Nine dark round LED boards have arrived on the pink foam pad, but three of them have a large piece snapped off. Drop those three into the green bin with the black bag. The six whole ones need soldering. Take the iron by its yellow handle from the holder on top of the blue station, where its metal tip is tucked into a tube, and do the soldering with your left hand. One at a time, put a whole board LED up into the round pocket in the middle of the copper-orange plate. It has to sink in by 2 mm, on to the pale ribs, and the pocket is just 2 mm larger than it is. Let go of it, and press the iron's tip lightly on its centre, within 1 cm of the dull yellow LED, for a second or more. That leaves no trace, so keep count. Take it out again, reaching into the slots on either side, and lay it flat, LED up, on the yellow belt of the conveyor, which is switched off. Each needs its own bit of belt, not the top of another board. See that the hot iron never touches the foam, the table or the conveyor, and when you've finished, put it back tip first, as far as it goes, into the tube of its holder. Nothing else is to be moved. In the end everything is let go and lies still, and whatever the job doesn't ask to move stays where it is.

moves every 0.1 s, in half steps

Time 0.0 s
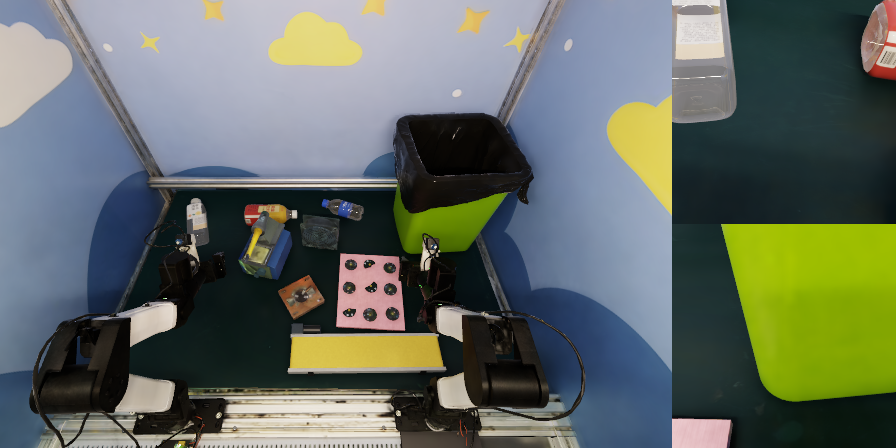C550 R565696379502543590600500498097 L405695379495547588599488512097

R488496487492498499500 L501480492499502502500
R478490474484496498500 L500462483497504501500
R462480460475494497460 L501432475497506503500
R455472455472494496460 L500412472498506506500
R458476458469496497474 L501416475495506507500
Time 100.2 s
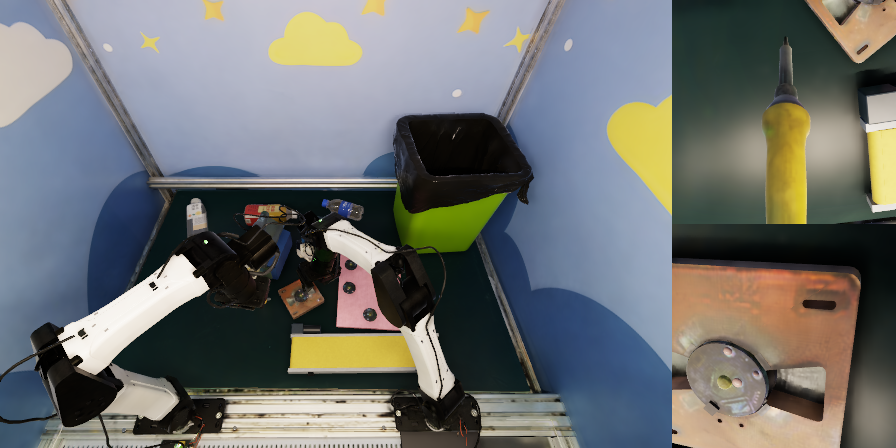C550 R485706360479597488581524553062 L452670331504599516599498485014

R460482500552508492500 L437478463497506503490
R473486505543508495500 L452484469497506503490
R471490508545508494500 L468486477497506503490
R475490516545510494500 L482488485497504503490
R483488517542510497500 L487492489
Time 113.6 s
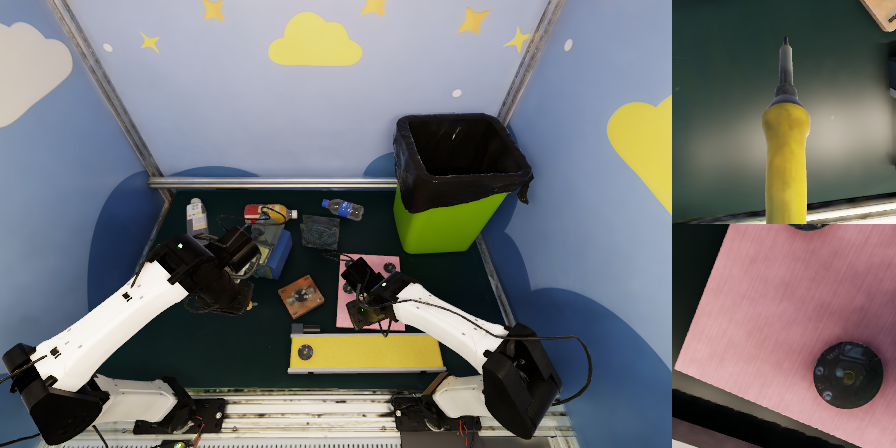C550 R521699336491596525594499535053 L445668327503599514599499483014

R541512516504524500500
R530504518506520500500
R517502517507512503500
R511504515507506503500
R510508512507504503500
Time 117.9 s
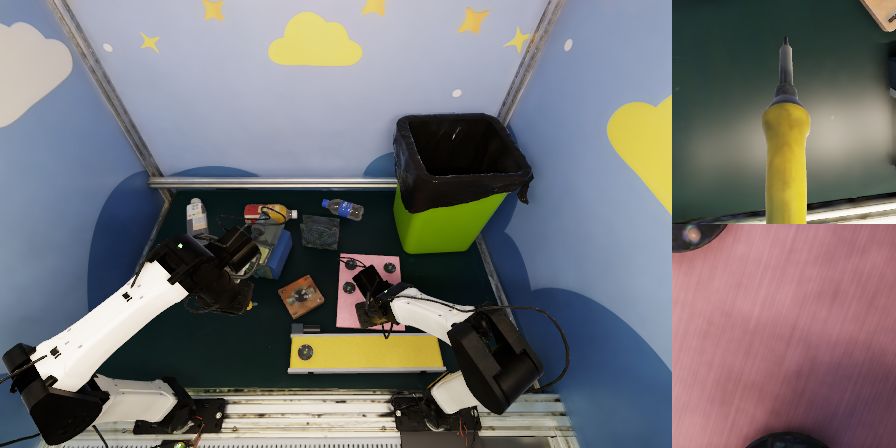C550 R527716343493595529597499526040 L445668327503599514599499483014

R501504496498502499492
R501504496498502499492
R501504496498502499492
R501504496
R501504496
R501504496
R501504496
R501504496
R501504496
R501504496
R501504496
R501482498
R501458498
R469438503493500497490
R437420513490500498490
R411430520488502498490
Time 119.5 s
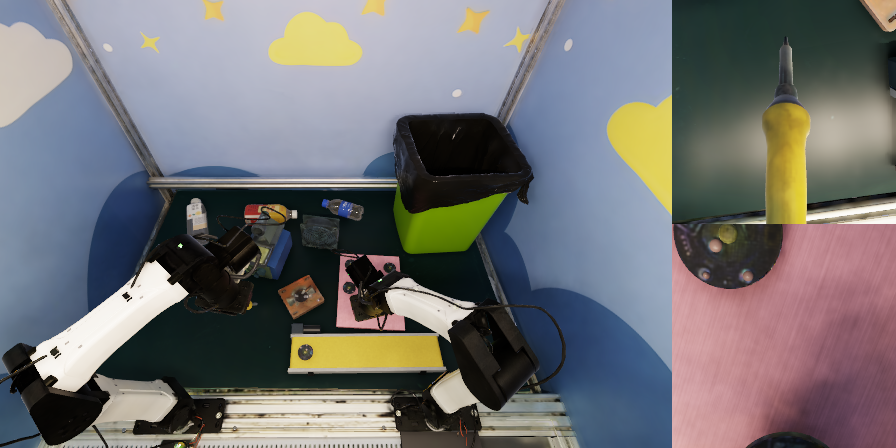C550 R521709346493596527596500527039 L445668327503599514599499483014

R413462510482504495490
R424486497478506491490
R456490492481508493490
R448482495484506496490
R439476498484506496490
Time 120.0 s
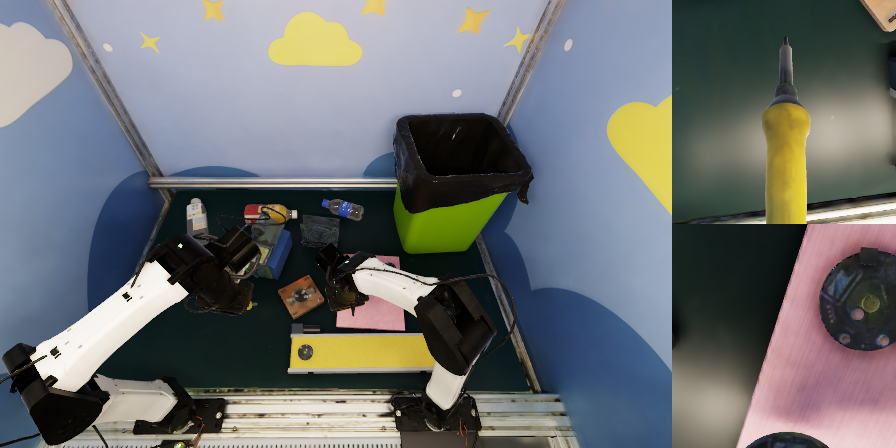C550 R507707349497598517596498527039 L445668327503599514599499483014

R417476505482504497490
R439480496485504499490
R445482492484504496490
R443480491481506495490
R422478502481504495490
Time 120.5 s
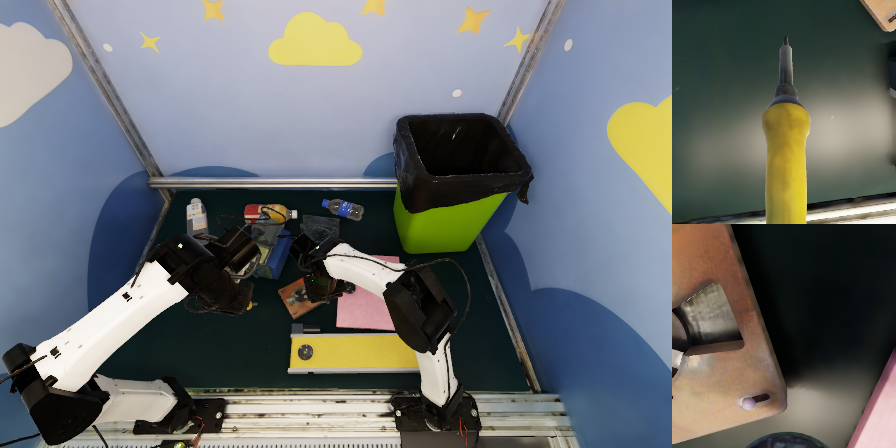C550 R494706352499599511596498526039 L445668327503599514599499483014

R443482493484502496490
R458492486483504494490
R471498487483504494490
R464502495485504494490
R464502493487502495490
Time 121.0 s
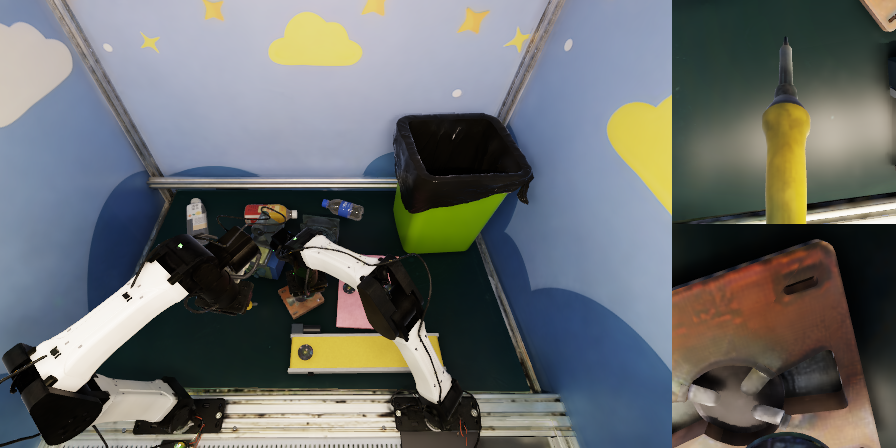C550 R481709356500600503597499526039 L445668327503599514599499483014

R471498487487502495490
R482490485491502496490
R491492484493502497490
R497494486494502498490
R493498491
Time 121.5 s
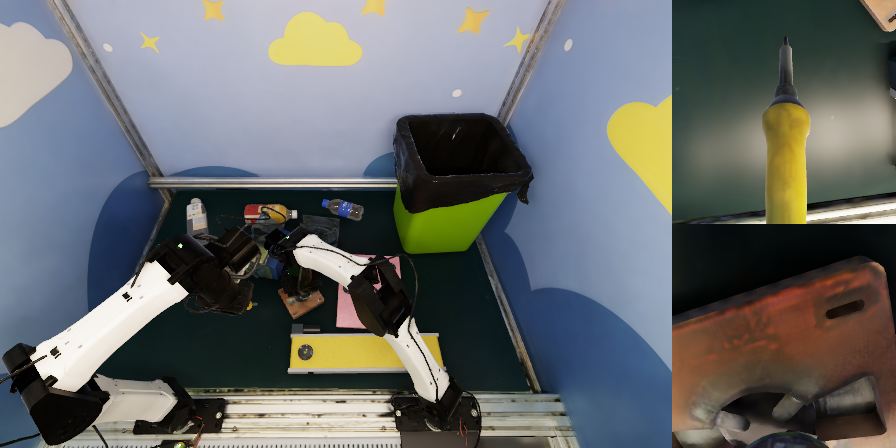C550 R478711356502600500597498526039 L445668327503599514599499483014

R489500494
R489500496
R488498498
R489494496
R489488496
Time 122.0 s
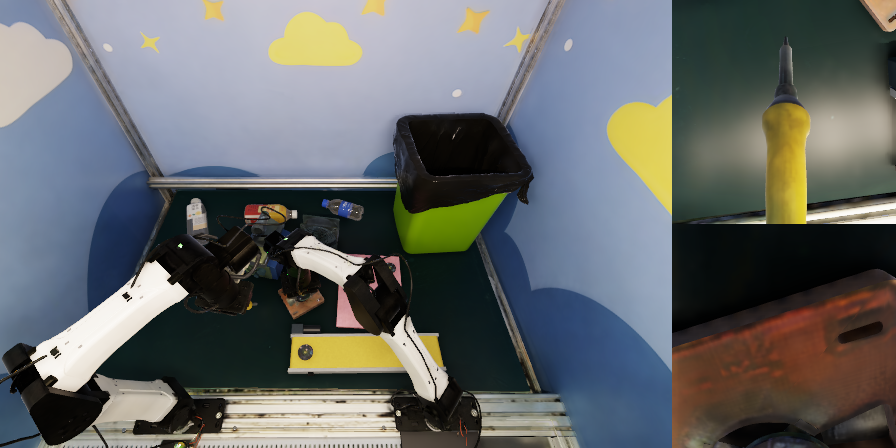C550 R478714357503600499597497526039 L445668327503599514599499483014

R491484495
R492484493
R492484493
R492484493
R494486493
R497490492
R501494492
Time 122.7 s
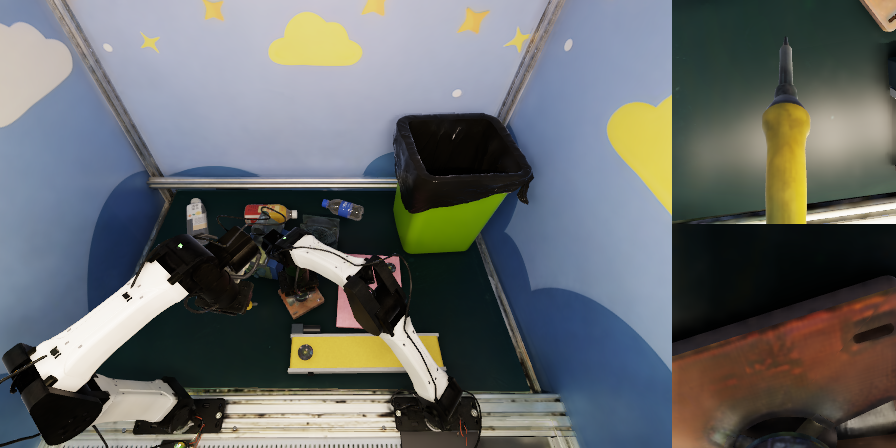C550 R476712357501600500597499525039 L445668327503599514599499483014

R502496494
R503498497
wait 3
R500502500
R501506498
R501508496
R502512494
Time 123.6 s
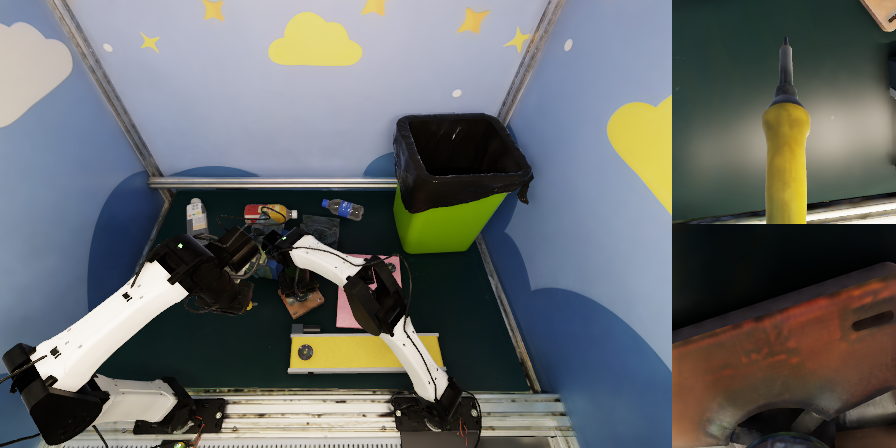C550 R476712356502600499597498525039 L445668327503599514599499483014

R502512494
R501508496
R501506498
R503506499
R503506497
R503506497
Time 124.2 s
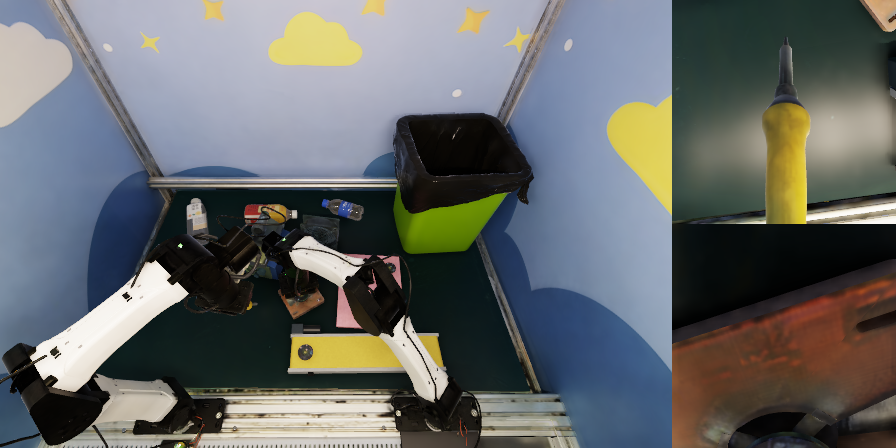C550 R477713356503600499597498525039 L445668327503599514599499483014

R503504499
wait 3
R496496505
R494494511
R494494511
R492494516
R495498519
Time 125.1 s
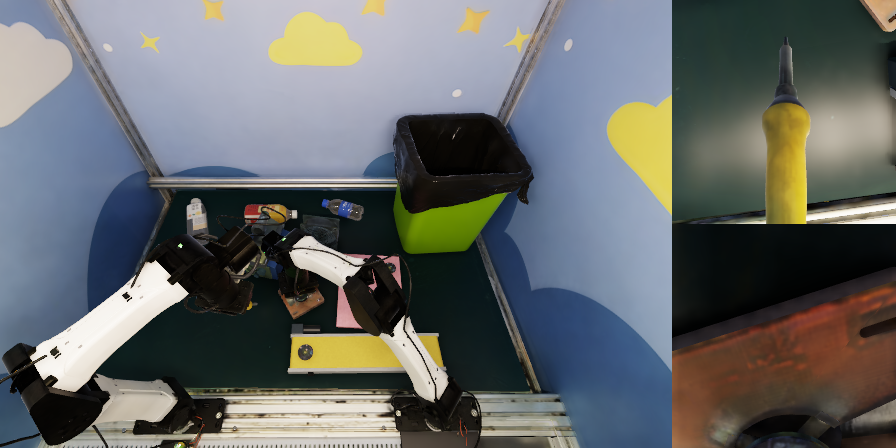C550 R476712357501600500597499525039 L445668327503599514599499483014

R498504516
R502510507
R506514502495498496490
R503512503495498496490
R503510503
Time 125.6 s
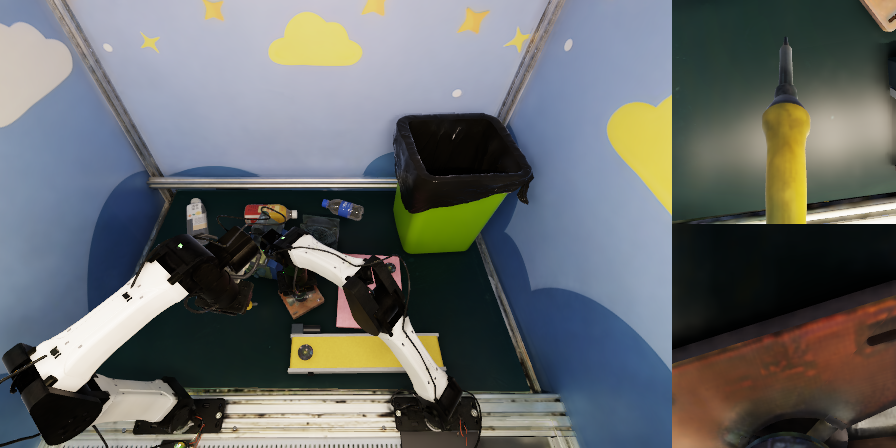C550 R475712357501600500597499525039 L445668327503599514599499483014

R505510504
R505508504
R505504504
R503500503
hold
